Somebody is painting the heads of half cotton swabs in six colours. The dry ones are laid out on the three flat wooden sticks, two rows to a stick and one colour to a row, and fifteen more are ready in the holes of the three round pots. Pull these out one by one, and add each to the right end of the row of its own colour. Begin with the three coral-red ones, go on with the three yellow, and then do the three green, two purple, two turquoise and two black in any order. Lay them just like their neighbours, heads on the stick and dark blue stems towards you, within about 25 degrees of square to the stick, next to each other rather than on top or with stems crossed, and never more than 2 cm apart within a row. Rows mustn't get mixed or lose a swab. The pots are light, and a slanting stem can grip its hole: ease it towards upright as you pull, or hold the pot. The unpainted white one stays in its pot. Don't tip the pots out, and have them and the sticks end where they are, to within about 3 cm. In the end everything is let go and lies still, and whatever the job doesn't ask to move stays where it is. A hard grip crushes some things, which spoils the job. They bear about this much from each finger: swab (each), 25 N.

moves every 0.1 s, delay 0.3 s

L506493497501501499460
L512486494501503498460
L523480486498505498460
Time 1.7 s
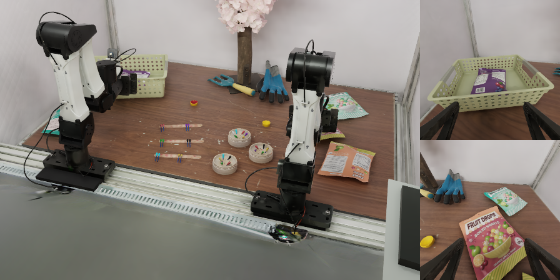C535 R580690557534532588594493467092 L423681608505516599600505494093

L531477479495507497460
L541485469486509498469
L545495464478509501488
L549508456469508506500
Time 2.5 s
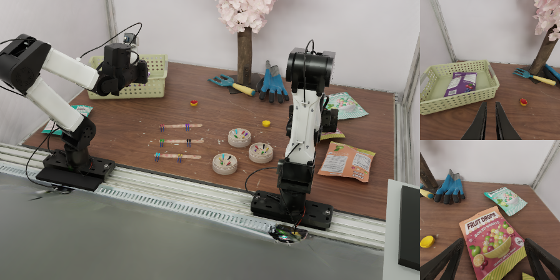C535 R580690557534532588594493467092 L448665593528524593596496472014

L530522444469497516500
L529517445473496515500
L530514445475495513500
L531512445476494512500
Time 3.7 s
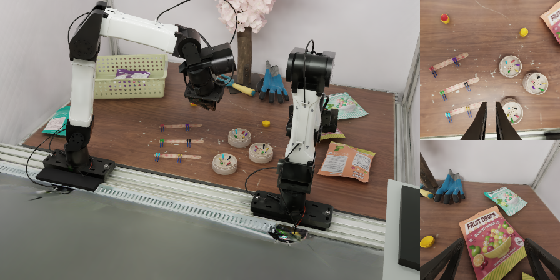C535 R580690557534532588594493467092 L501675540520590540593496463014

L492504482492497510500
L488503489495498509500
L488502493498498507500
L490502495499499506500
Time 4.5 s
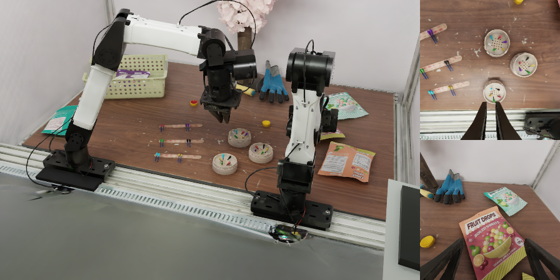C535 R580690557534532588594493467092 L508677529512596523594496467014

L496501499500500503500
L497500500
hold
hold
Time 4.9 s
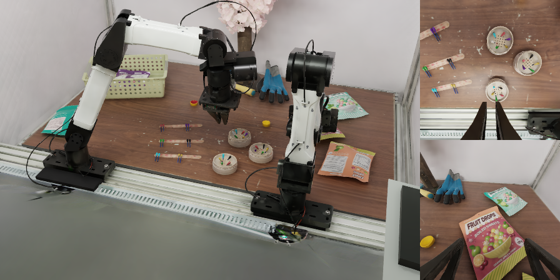C535 R580690557534532588594493467092 L506678528509597523594500467014

hold
hold
L500502499500504500500
L500504497500508500500
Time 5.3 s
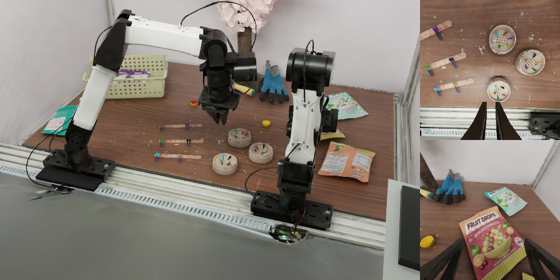C535 R580690557534532588594493467092 L506678528507597523594501467014

L501508493499519501500
L502511490498529502500
L507513485497543501500
L512511482496554500500
L515510479495564499500
L518508477495570498500
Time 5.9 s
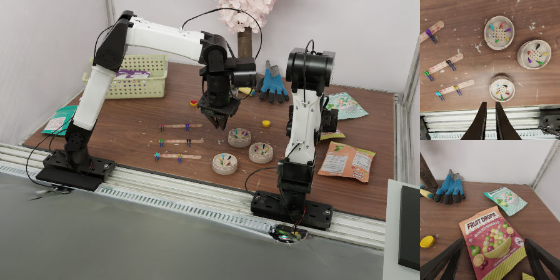C535 R580690557534532588594493467092 L505683526506598520585505448014

L519509476495571497500
L517513476496571498500
L514518479497561498500
L511525482498553499500
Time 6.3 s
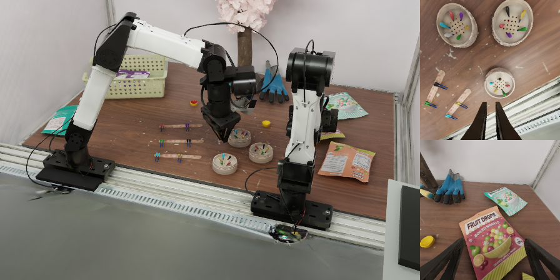C535 R580690557534532588594493467092 L507689521510599510547504412014

L507526487499536500500
L506523491499524499500
L505514494499514497500
L505507496499508497500
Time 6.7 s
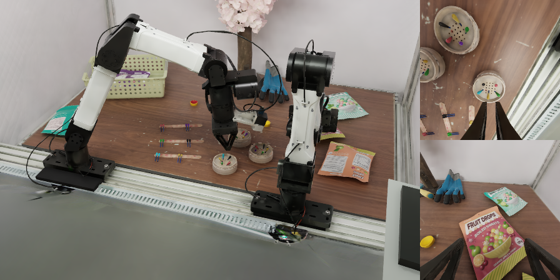C535 R580690557534532588594493467092 L510693516512599501494502400014

L504505497499505497500
L504503497499504498500
L503503497499503498500
L502503497499503498500
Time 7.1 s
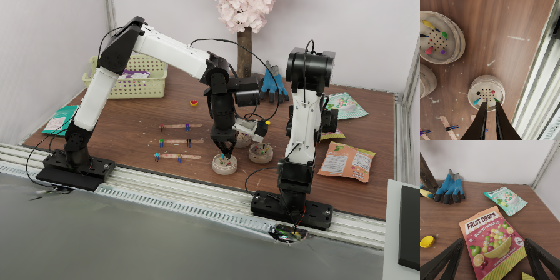C535 R580690557534532588594493467092 L510696515512599499480502402014

L502504497
L501502498
hold
hold
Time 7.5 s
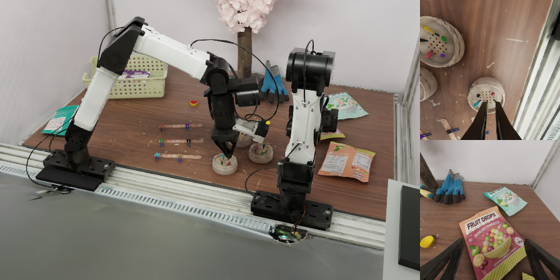C535 R580690557534532588594493467092 L511697515513599499478501403014

hold
hold
hold
L499502501500496501500
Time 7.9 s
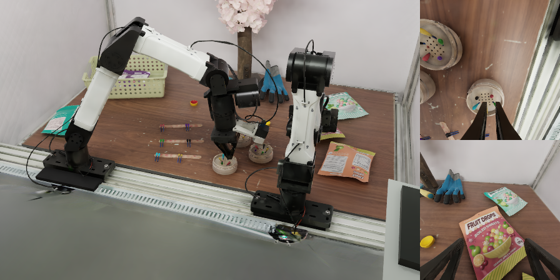C535 R580690557534532588594493467092 L511697514514599498477501403014

L499505501499493502500
L498509501500494503500
L497514501500495504500
L496517501500496505500
L496518501500497505500
L497514501500498504500
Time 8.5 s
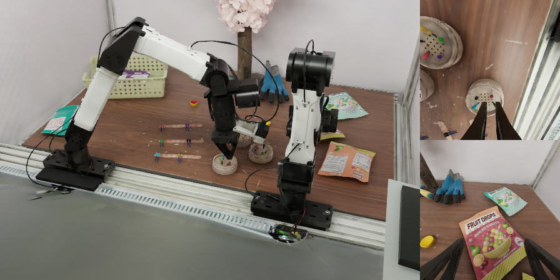C535 R580690557534532588594493467092 L511698514513599498480501402014

L498511501500498503500
L498508501
L499506501
L499505501
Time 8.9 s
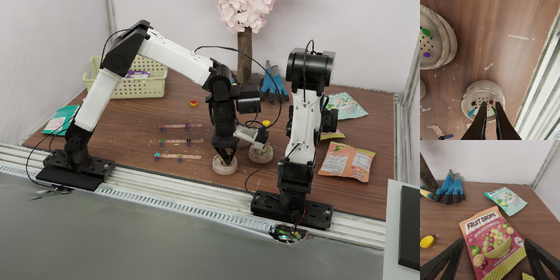C535 R580690557534532588594493467092 L510702514510600498481500402014

L499505501
L499505501
L499505501
L499504501
L499502501
hold
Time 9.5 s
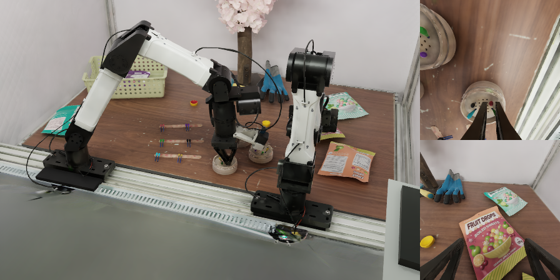C535 R580690557534532588594493467092 L510703514509600498481500402014

hold
hold
L500499500500500500492
L500499500500500500492
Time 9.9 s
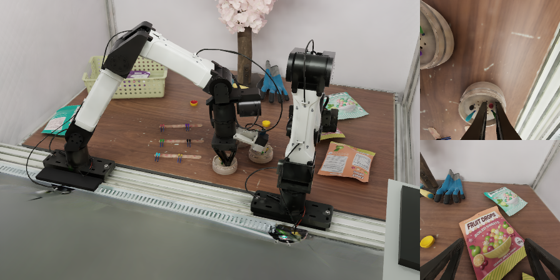C535 R580690557534532588594493467092 L510703514508600498482500402014

hold
hold
L504498500500500497500
L508496500500500494500
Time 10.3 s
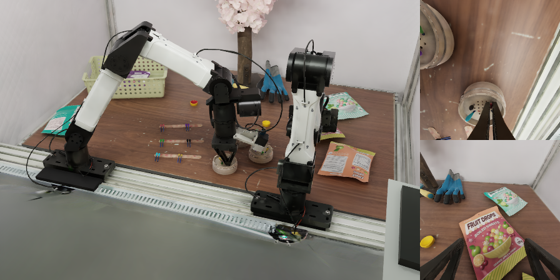C535 R580690557534532588594493467092 L510703514508600498482500402005

L509495500499500490507
L511493500499500485500
L510492500499500483500
L510492500498500482500
L509491500498500484500
L507490499498500485500
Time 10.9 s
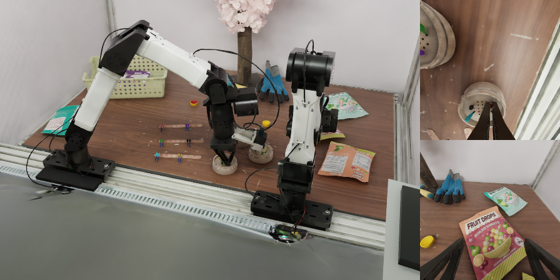C535 R580690557534532588594493467092 L510704514514599498482500402005

L507488498498501489500
L506486498498501491500
L507483499499501493500
L508480499499501494500
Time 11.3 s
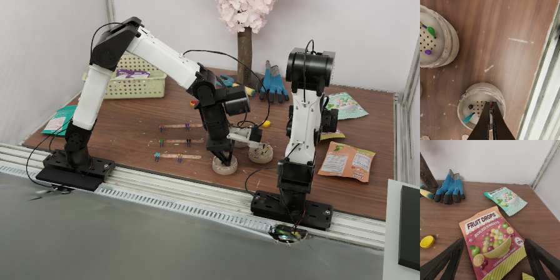C535 R580690557534532588594493467092 L510704514525597497483501402005

L509477499499501495500
L510473499499501495500
L510474499499500494500
L509477500500500494500
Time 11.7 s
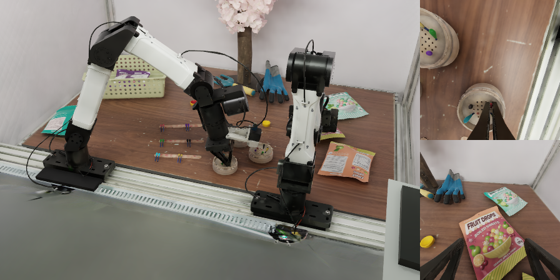C535 R580690557534532588594493467092 L510703514527596496482501402005

L506481500500500495500
L506481500500500495500
L506481501500500495500
L507481501500500495500
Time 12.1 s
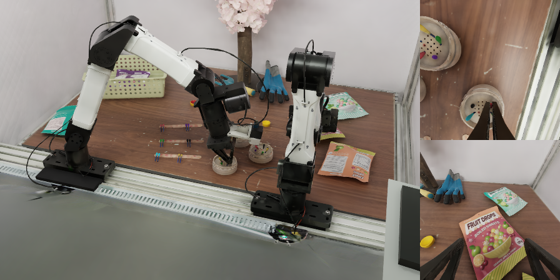C535 R580690557534532588594493467092 L511702513527596496482501402005

L507482501500500495500
L506486500500500496500
L503493500
hold
L499503500
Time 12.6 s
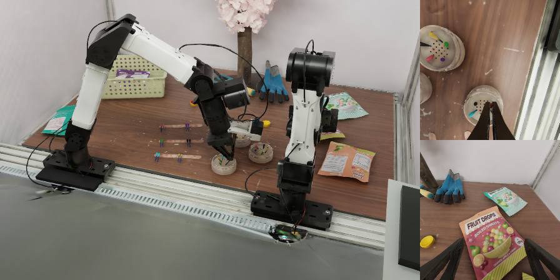C535 R580690557534532588594493467092 L512698513530595495482501402005

L499503500
L500502500
L500502500
L500502500
L500502500
L500502500
L500502500
L500502500
L500502500
L500502500
L500502501
L500502501
L500502500
L500502500
L501494500500500499500
L503486501
L498474506500496500500
L492465512499492501500
L474476529498478506500
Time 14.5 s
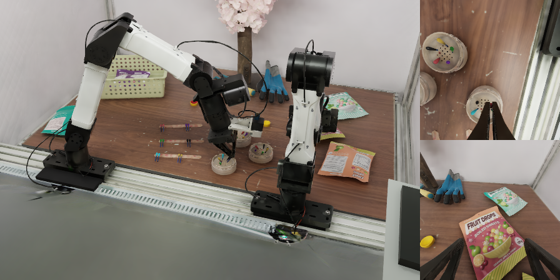C535 R580690557534532588594493467092 L513696513532595495482501402005

L458485543497466509500
L446495556495453511500
L437504562494446514500
L432508564491441514500
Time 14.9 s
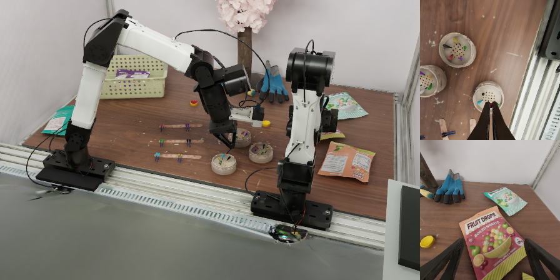C535 R580690557534532588594493467092 L512689518530595497493499400005

L432508562489439513500
L432507559487438510500
L434506555486438508500
L439506548485442505500
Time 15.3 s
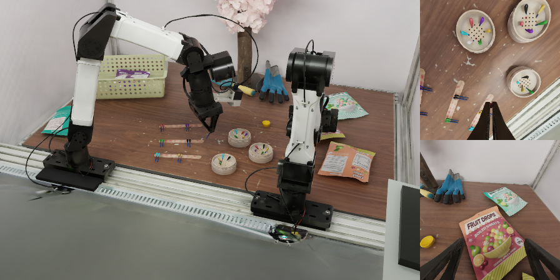C535 R580690557534532588594493467092 L496690539518598503546494411005

L442506541484445503500
L452509529485454502500
L460512520486461502500
L472520505486473504500
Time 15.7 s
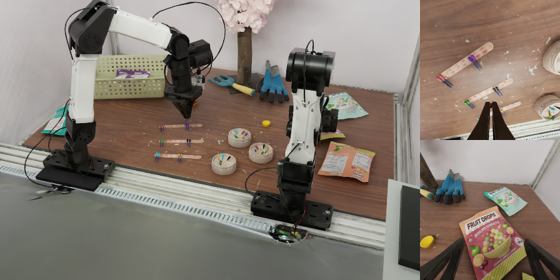C535 R580690557534532588594493467092 L479692561510599500590491458005

L478528495485482507500
L485530488487490508500
L488525485489495508500
L490514487493497505500
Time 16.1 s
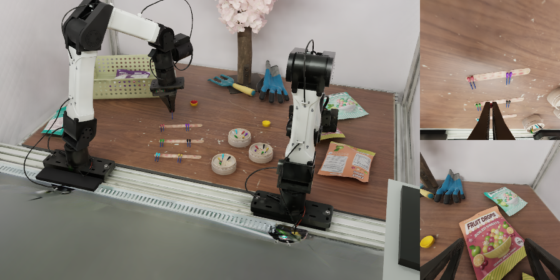C535 R580690557534532588594493467092 L468695573511599493599488497005

L491508490495498504500
L491507490496499504500
L491507491496499504500
L491507491496499504500
